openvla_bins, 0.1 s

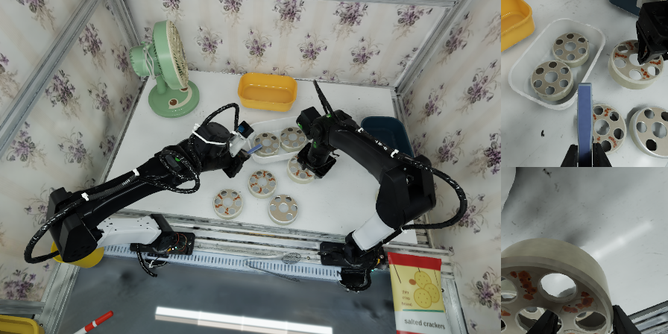R 198 15 891, 0 49 87, 75 58 -32, 40. L -16 -35 807, 62 -11 78, 62 69 -39, 10. Camera 894, 0 -49 -87

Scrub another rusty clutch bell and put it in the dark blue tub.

128 123 129 127 116 106 0 128 128 128 128 128 128 0
